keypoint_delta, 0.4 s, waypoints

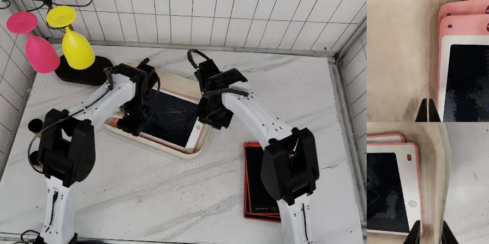R 93 809 378, -7 100 2, 92 8 -37, 24. L -141 833 356, -6 98 -20, 37 21 91, 0. Camera 877, 1 90 43, 100 -1 0

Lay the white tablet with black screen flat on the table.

R501499500521502490478499508 L499517497497499498497498498
